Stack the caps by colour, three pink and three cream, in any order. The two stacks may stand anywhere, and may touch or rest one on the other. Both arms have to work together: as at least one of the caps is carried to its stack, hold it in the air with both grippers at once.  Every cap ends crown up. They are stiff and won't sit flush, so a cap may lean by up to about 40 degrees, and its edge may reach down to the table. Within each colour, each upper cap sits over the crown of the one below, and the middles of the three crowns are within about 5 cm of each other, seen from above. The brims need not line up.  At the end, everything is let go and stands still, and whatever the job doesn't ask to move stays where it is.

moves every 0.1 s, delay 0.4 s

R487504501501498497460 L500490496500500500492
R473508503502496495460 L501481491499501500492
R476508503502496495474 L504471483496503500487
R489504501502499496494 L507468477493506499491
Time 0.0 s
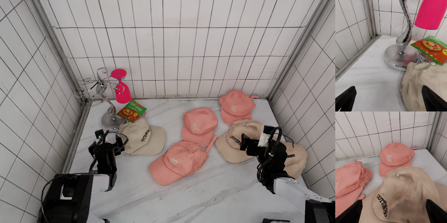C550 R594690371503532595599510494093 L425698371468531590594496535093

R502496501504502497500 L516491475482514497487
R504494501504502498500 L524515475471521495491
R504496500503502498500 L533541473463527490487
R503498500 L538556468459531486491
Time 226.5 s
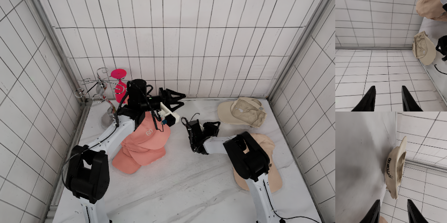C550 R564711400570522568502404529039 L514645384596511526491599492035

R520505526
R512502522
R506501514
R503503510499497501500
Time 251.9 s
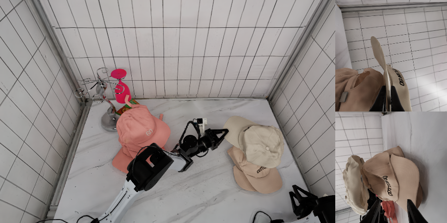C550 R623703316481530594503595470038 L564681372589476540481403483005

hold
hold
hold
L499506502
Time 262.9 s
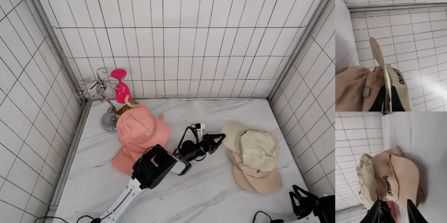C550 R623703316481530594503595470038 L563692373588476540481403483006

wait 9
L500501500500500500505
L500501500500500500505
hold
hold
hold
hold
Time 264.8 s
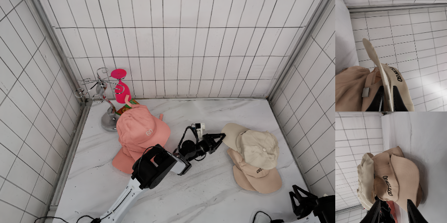C550 R623703316481530594503595470038 L563692373588476540481403483011

hold
L500501500498500501500
L500501500497500501500
L500501501496500501500
L500498501495500501500
L500496501495500501500
L501494500497500501500
L501495501
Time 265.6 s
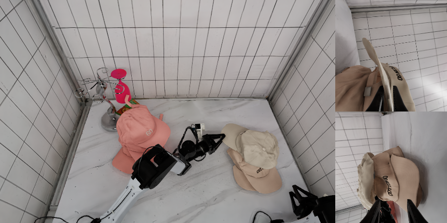C550 R623703316481530594503595470038 L563694373589478541482403485011

L501496501
L501496500
L501496500
L500495500
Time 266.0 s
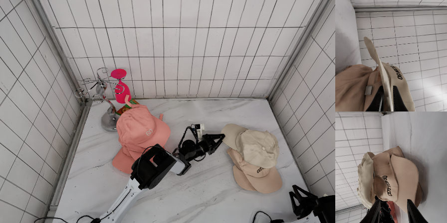C550 R623703316481530594503595470038 L563694373589480542484402488011

L500495500
L500496500
hold
hold
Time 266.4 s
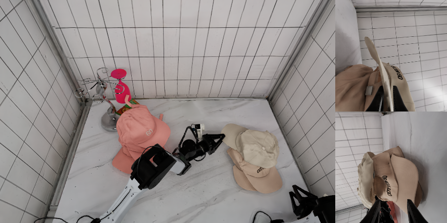C550 R623703316481530594503595470038 L563694373589481542484402489011

hold
L500500499502500499500
L500500499503500498500
L500499499505500498500
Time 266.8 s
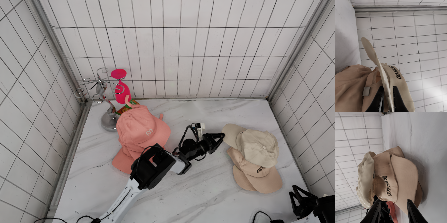C550 R623703316481530594503595470038 L563693373589480542484402489011

L500499499507500497500
L500500499506500498500
L501501500506500499500
L501503500504500499500
L501503501504500500500
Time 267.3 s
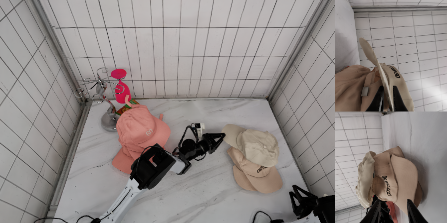C550 R623703316481530594503595470038 L563692373589479541482402488011

L501503501504500499495
L501503501504500499495
L501503501503500499492
L501503501503500499494
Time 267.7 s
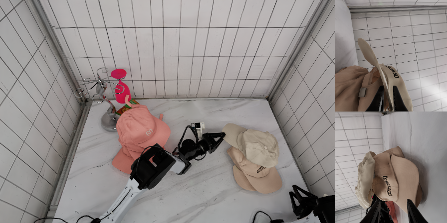C550 R623703316481530594503595470038 L563691373588477541482403486011

L501503501503500499494
L501503501503500500494
L501505500
L500503499
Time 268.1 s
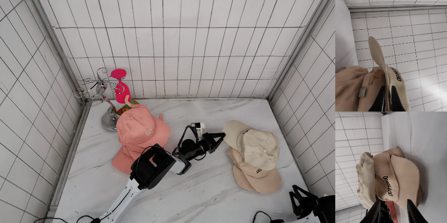C550 R623703316481530594503595470038 L563690373588477541482403485006

L500500499
L500498500
L500495500
L500495500
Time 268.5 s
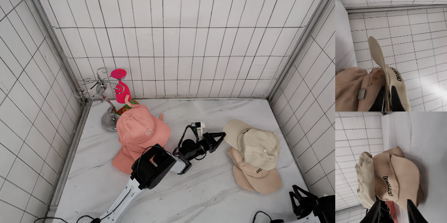C550 R623703316481530594503595470038 L563690373588475541481403483006

L501496499
L501496499
L500496500
L500496500
L500496500
L501496500
L500496500
L500496500
L500496500
L500496500
L499496500
L499497500
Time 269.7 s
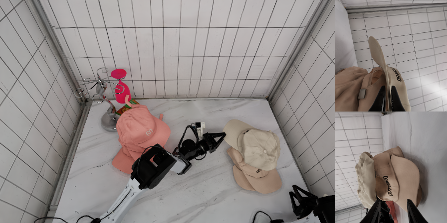C550 R623703316481530594503595470038 L563690373588476540481403483006

L499497500
L499497499
L499498499
L499498499
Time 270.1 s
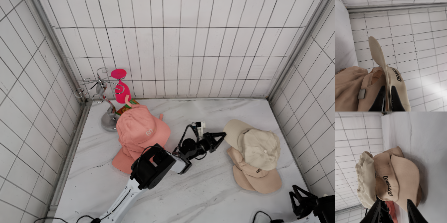C550 R623703316481530594503595470038 L564690373589477540482403483006

L499498499
L499498499
L500498499
L500497500
L500498500
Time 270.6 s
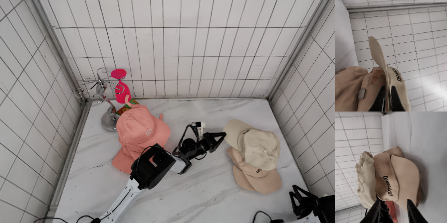C550 R623703316481530594503595470038 L563690373589477540482403483006

L500498500
L500498500
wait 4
L500497500
L500495500
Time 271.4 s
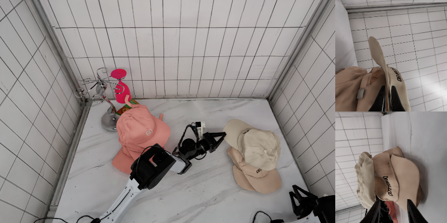C550 R623703316481530594503595470038 L563689373588476540482403482006

L498495497502499498495
L496495495505498497494
L494497493507498496495
L493500492508497497495
L495503493506497498495
L497509495504497500495
L499512496
L500516497
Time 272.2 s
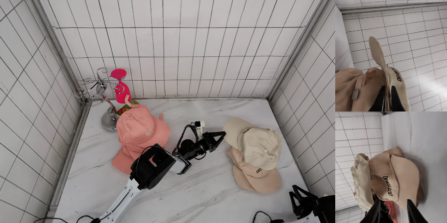C550 R623703316481530594503595470038 L562686372587470539478405477006

L500519498
L501520498499499503495
L501520499498499503495
L502521499498499503495
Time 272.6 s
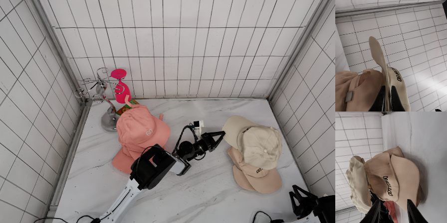C550 R623703316481530594503595470038 L561684371586466539476407472006

L502522499498499503495
L502522499498499503495
L502522499497499504495
L502521500497500504495
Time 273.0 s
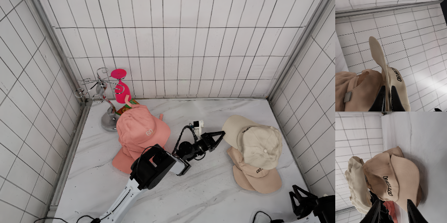C550 R623703316481530594503595470038 L560683371585465539475408471006

L501514501498500503495
L501506502
L501502502
hold
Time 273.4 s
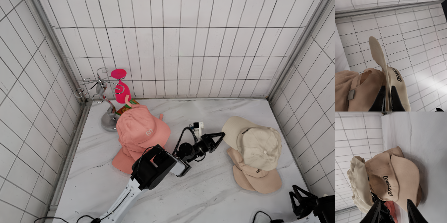C550 R623703316481530594503595470038 L561687370586467540477407472006

hold
hold
L500498501
L500498500
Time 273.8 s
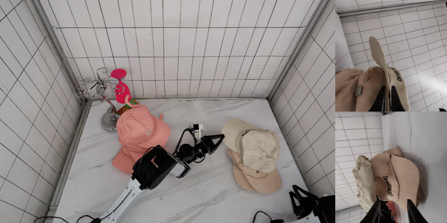C550 R623703316481530594503595470038 L561689370586468540478406473006

L500497500
L500497500
L500498500
L500499500
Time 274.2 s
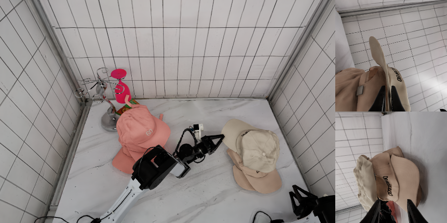C550 R623703316481530594503595470038 L561689370586469540478406474006

L500500500
L500501500
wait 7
L499498500
hold
hold
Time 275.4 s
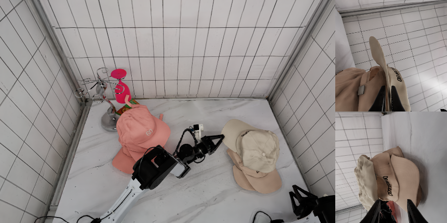C550 R623703316481530594503595470038 L561690370586469540479406474006

hold
hold
hold
hold
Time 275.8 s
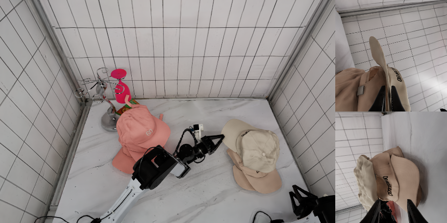C550 R623703316481530594503595470038 L561690370586468540478406473006

L500502500
L500503500
L500504500
L500503500
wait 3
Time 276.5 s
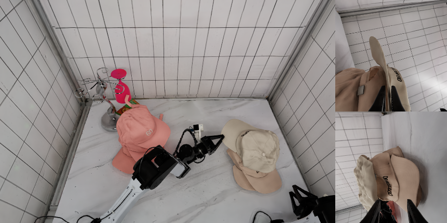C550 R623703316481530594503595470038 L561690370586469540478406473006

hold
L500502500
L500502500
L500503500
L500503500
L500503500
L501502500
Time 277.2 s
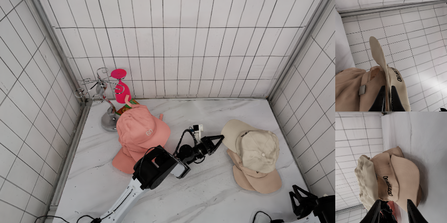C550 R623703316481530594503595470038 L561691370586468540478406473006

L501503500
L500502500
L500502500
L500502500
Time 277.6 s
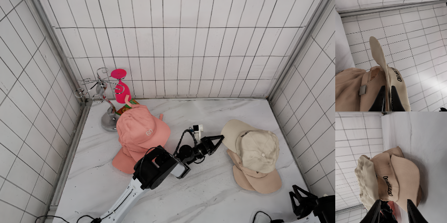C550 R623703316481530594503595470038 L561691370586468540478406473006

L500502500
L500502500
L500502500
hold
L500502500
L500502500
hold
L500502500499500500514
hold
hold
L500502500500500500490
L500502500500500500489
L500502500500500500494
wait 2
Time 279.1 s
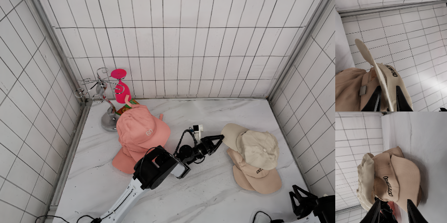C550 R623703316481530594503595470038 L561691370586468540477406473014

hold
hold
hold
hold
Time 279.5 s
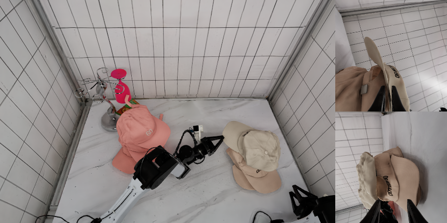C550 R623703316481530594503595470038 L561692370586468540478406474007

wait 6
R503489498496500499492
R505479496493499499492
R503461495484497499487
R498449496476495501491
R486444501466495505486
R474445507459497509490
R470453512457503510489
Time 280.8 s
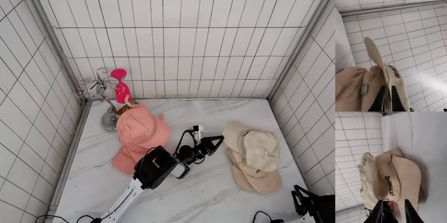C550 R626698316482535592507594466027 L561692370586468540477406473007

R474461514457510509493
R479470521461517505490
R483474528465521501495
R484482537472524496500
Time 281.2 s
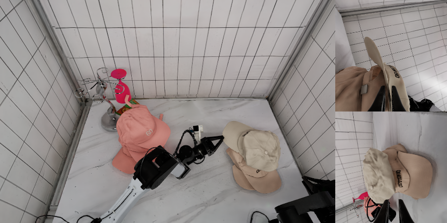C550 R621677320476563574519578440009 L561692370586468540477406473007

R486488545477525493500
R485500550484524491500
R485505554491523489500
R489516548498521489500
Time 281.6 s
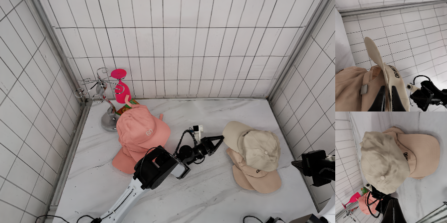C550 R608666330475584548517552417000 L561692370586468540477406473007

R494521543503518490500
R504523532506515492500
R508523524506512493500
R510512519506508494500
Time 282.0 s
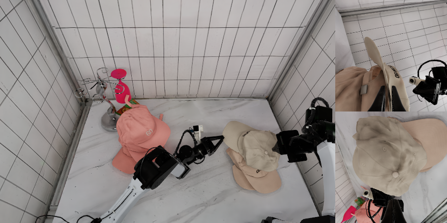C550 R595669344484593532512534407000 L561692370586468540477406473007

R509501517507506495500
R508495515507504495500
R507495513506503495500
R507496511505502496500
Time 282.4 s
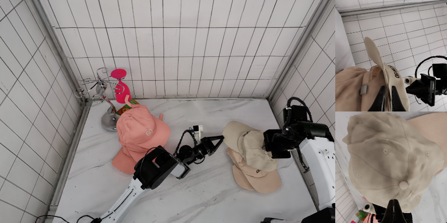C550 R594678348491594532503532405000 L561692370586468540477406473007

R506496510505502496500
R505497508504502496500
R504498505503501497500
R502499502
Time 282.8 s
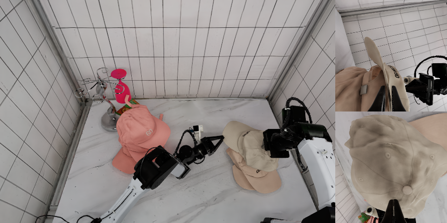C550 R595678350492593535502535406000 L561692370586468540477406473007

hold
hold
hold
hold
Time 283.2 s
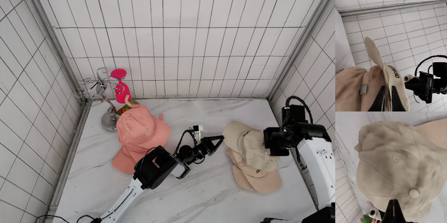C550 R596677352496592538502538408000 L561692370586468540477406473007

hold
hold
hold
hold
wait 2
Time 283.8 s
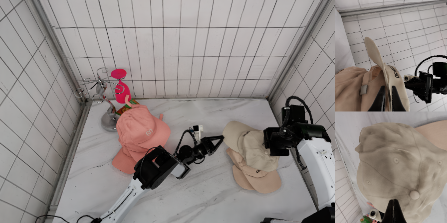C550 R596677352496592538502539408000 L561692370586468540477406473007

R500502500
R500504500
R500506500
R500506501
R500503502
R500500503
R500498503
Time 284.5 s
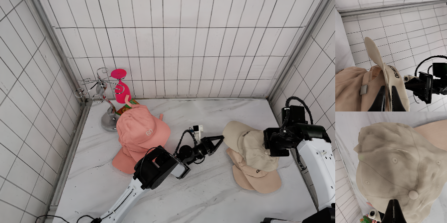C550 R596678351496593537502538407000 L561692370586468540477406473007

R500498503
R500499502
hold
hold
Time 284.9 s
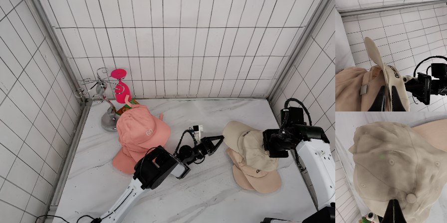C550 R596679351496593538502538407000 L561692370586468540477406473007

hold
hold
R500501500
R500502500
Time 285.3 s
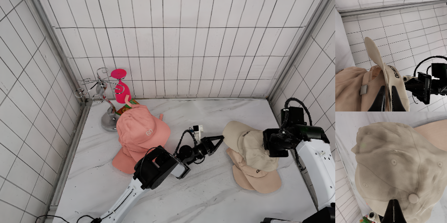C550 R596679352496592538502539408000 L561692370586468540477406473007

R500504500
R500505499
R500503500
hold
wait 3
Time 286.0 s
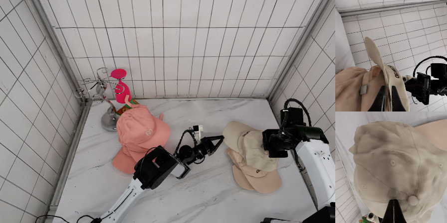C550 R596680351496592538502538408000 L561692370586468540477406473007

R500501500
hold
R500502499
R500502499
R500502500
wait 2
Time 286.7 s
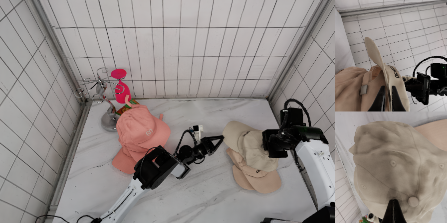C550 R596680352496592538502539408000 L561692370586468540477406473007

hold
hold
R500502500
R500503499
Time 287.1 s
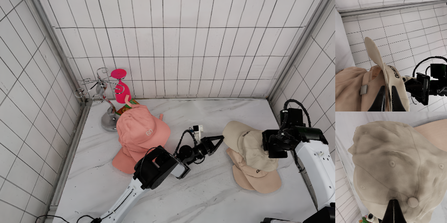C550 R596681352496592539502539408000 L561692370586468540477406473007

R500503499
R500502500
hold
hold
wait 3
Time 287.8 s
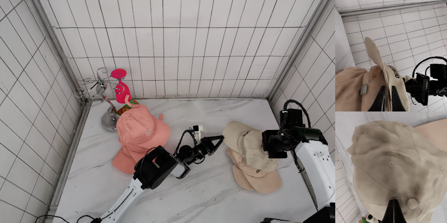C550 R596681352496592539502539408000 L561692370586468540477406473007

R500502500
R500503499
R500503499
R500504499
R500504499
R500504499
R500504499
R500504499
R500504499
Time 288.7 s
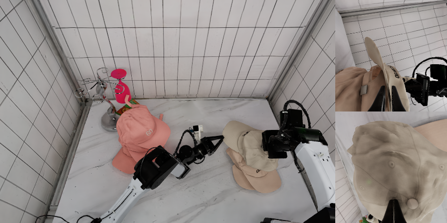C550 R596681352496592540502540408000 L561692370586468540477406473007

R500503499
R500503499
R500503499
R500503499
R500503499
R500503499
R500503499
R500503499
R500503499
R500503499
R500502499
R500502499
R500502499 L500498500
R500502499 L500498500500500500505
R500502499 L500498500500500500505
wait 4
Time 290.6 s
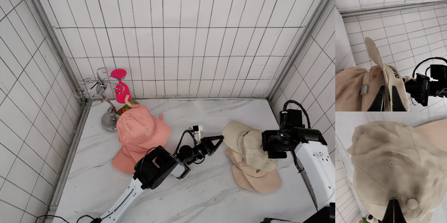C550 R596682352496592539502539408000 L561692370586468540478406473011

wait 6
R500501499 L500499500500500500507
R500502499 L500499500500500500507
hold
hold
hold
hold
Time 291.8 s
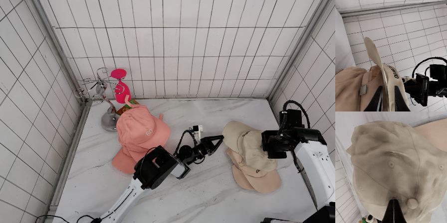C550 R596682352496592539502539408000 L561692370586468540478406473018

L502500501499500501500
L505500502498500502500
L507500503496500504500
L509499504495499505500
L511497504495500505500
L512498504495500505500
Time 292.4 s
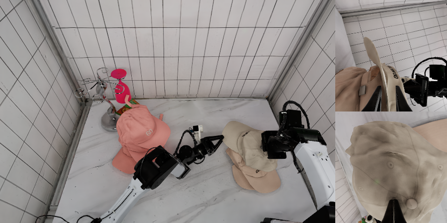C550 R596683352496592539502539408000 L561692370586469541478406474018

L511500502496500504500
L510502502496500504500
L510501502496499503500
L509498502496499503500
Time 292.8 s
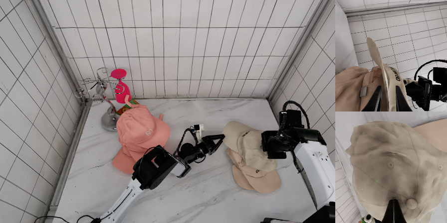C550 R596683352496592539502539408000 L563692372587474542482404478018

L509496502497499502500
L507495501
L505495501
L504497500
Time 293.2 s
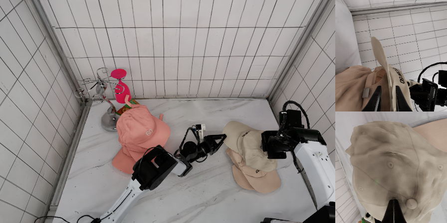C550 R596683352496592539502539408000 L565694372588479543486403481018

L503496500
L503495499
L503495499
L503495499
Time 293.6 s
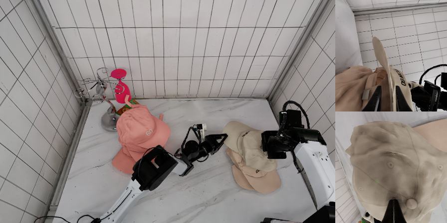C550 R596683352496592539502539408000 L565693373588481544487402483018

L502495500
L501497500
hold
hold
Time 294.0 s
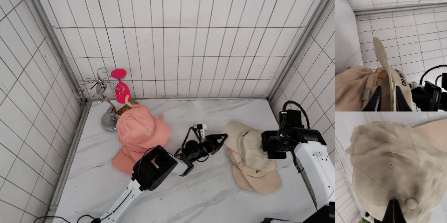C550 R596683352496592539502539408000 L566693373588481544487402483018

hold
hold
R500499500
R500498500
